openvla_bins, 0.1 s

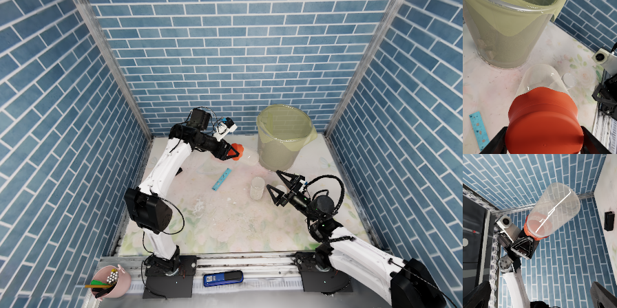R 166 104 735, -73 -61 31, -25 67 70, 93. L 4 -13 770, 78 24 58, 45 42 -79, 64. Camera 903, -1 -63 -78

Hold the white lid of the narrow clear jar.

129 128 130 127 138 113 255 127 132 146 124 109 137 63
